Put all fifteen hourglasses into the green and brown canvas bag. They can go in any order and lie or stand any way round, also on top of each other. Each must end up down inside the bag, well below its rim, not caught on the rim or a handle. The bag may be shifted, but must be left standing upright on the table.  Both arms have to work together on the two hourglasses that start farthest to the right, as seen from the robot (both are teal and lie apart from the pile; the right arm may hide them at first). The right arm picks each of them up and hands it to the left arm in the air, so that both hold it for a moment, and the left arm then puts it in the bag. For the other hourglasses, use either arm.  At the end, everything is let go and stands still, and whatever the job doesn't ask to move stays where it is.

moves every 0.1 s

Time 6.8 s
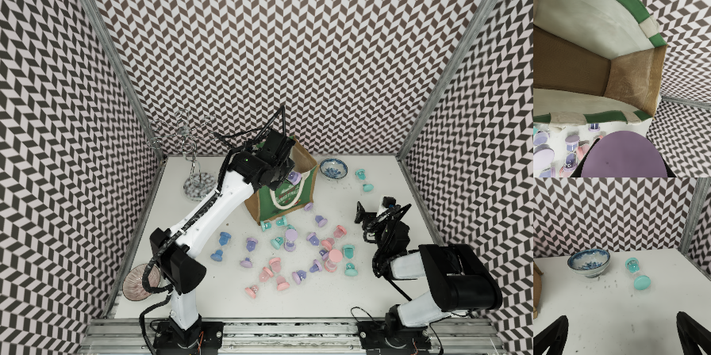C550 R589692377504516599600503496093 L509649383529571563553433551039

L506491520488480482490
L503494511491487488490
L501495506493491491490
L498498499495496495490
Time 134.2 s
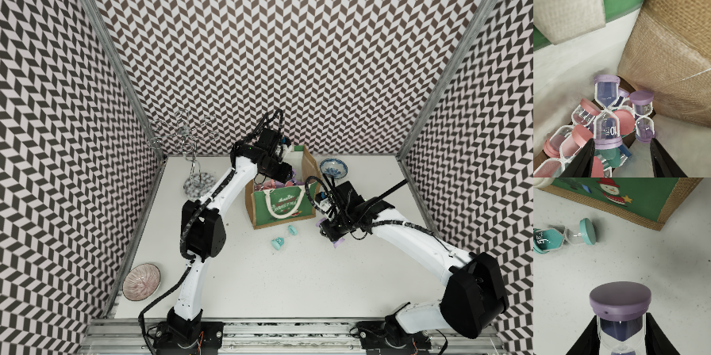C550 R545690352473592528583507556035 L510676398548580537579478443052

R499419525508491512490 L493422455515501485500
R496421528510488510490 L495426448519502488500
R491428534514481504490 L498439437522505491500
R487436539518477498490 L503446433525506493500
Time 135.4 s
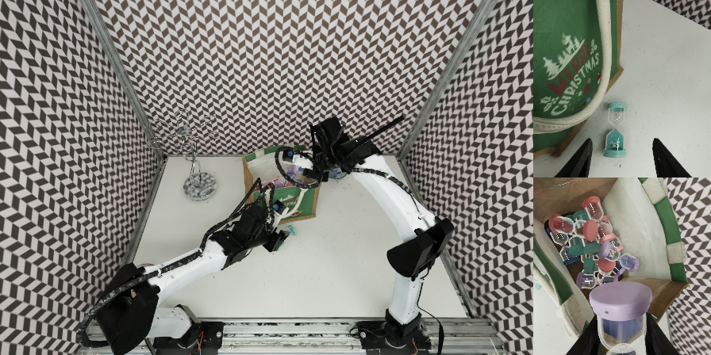C550 R526654388467581549513452587035 L506690351560561551568494427056

R472485525524475479490 L502541509512501497500
R475484522522479483490 L502539511510501499500
R482484516517486489490 L502522510509501499500
R487483511513491494490 L501511509508500498500
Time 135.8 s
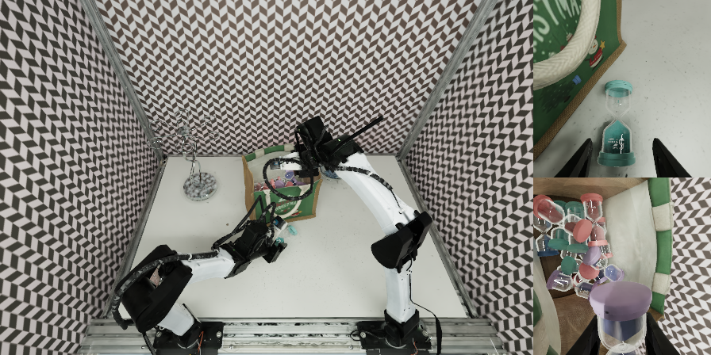C550 R519655394470579554485440579035 L506708351559562551567497426056

R491482508510495498490 L501497508507500497500
R494482506508497500490 L501492507506500497500
R495483505507499501490 L500491506505500498500
R494484504506499502490 L498494505504500499500
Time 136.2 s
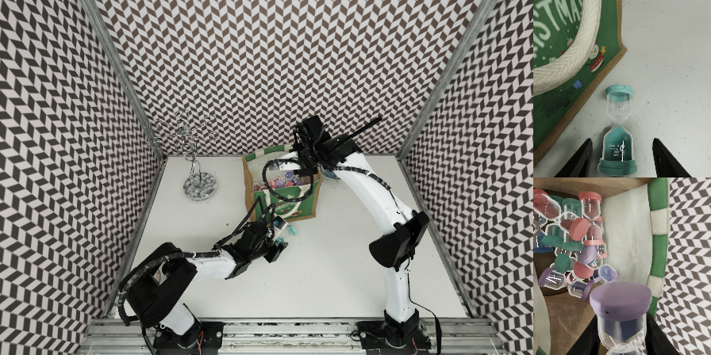C550 R518654394471578555480438576035 L506708352560559553567498426056

R494485504505500503490 L498495504503500500500
R494485503505500503490 L498497502
R495487503505500503490 L499498500
R497491502503500502490 L499498500
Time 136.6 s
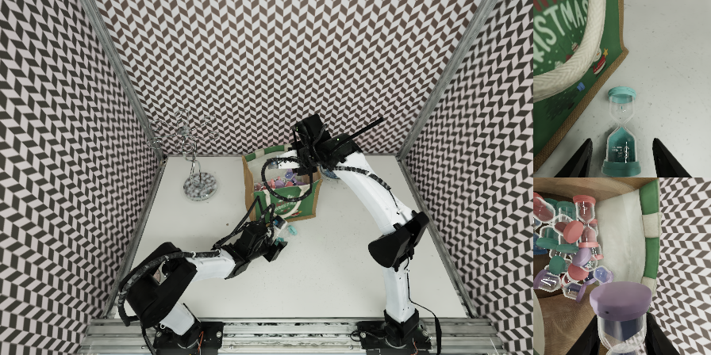C550 R517652395469576558480436574035 L506708352560559554567500426056

R499494501 L499497500
R501495500 L500497501
R501497500 L500497501
R501497500 L500497500
R501497500 L500497500
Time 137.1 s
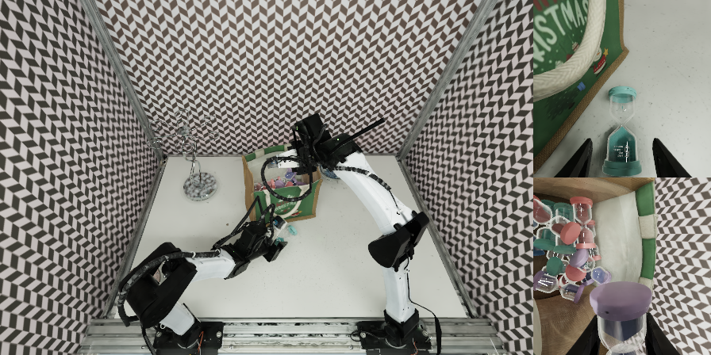C550 R516651396469575558481435573035 L506707353560558555567500426056

R501498500 L500498500
hold
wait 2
R493505500498496502490 L502501503501500499500
R485509501496491505490 L504502507
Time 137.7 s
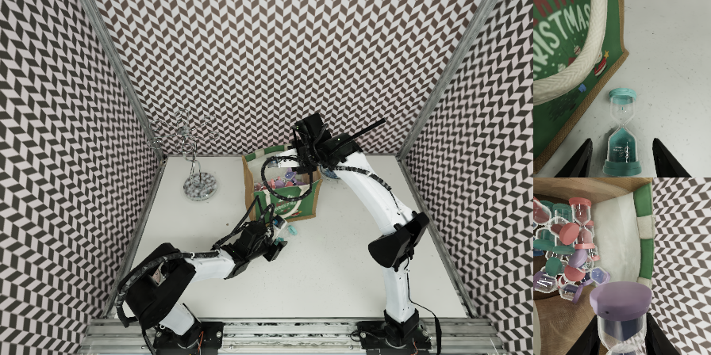C550 R516651395467575558481435573035 L506706353561557555567500426056

R476519504494486507490 L510509512502499498500
R468530507492482509490 L515517515
R467543512490480510490 L518522517
R467549514489479511490 L521517518
